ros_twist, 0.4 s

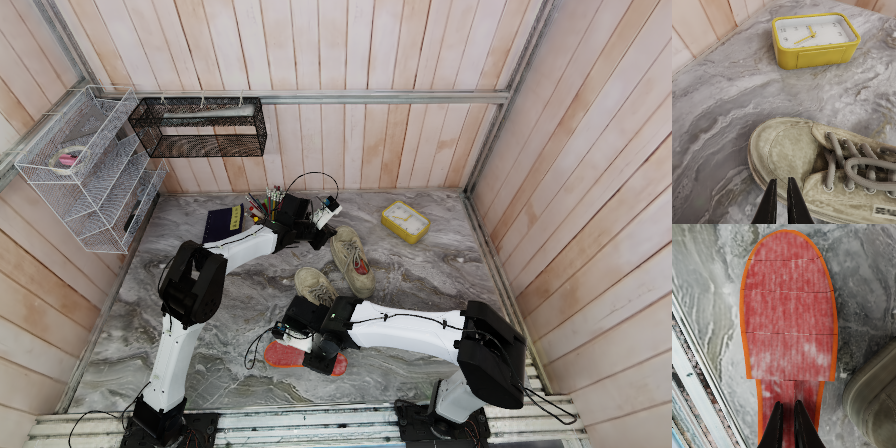R 131 -23 76, 8 22 -97, 95 -32 0, 10. L 496 -68 86, 42 -69 -59, -85 -53 1, 9. Camera -134 -55 869, 64 -3 -76, -3 -100 0

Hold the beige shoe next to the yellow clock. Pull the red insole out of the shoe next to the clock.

right_twist: {linear: {x: -0.011, y: -0.033, z: -0.101}, angular: {x: 0.00, y: 0.01, z: 0.00}}
right_gripper: {position: 0.000}
left_twist: {linear: {x: 0.001, y: -0.001, z: 0.002}, angular: {x: 0.00, y: 0.00, z: 0.00}}
left_gripper: {position: 0.009}
